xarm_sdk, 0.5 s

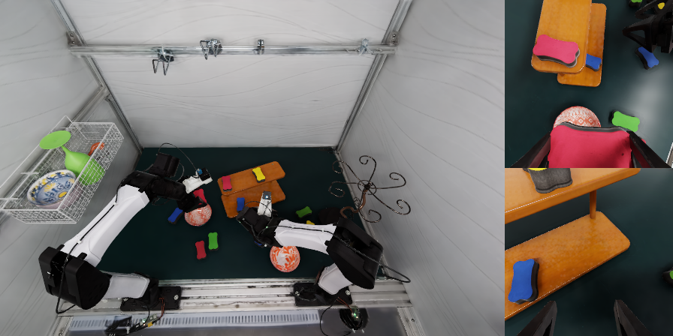R 291 -107 103, 81 -12 -57, -18 -98 -5, 53. L 288 136 220, 28 -53 -80, -90 -44 -2, 66. Camera -131 -45 879, 64 -2 -76, -2 -100 1
right.set_servo_cartesian([291.4, -106.9, 102.8, -175.2, -55.2, -14.1])
right.set_gripper_position(509)
left.set_servo_cartesian([287.9, 135.6, 219.6, -178.9, -36.8, -64.4])
left.set_gripper_position(630)

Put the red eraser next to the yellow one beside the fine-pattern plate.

right.set_servo_cartesian([295.0, -75.4, 86.3, -176.3, -60.0, -7.5])
right.set_gripper_position(508)
left.set_servo_cartesian([242.2, 186.9, 196.0, -179.8, -37.2, -64.5])
left.set_gripper_position(498)
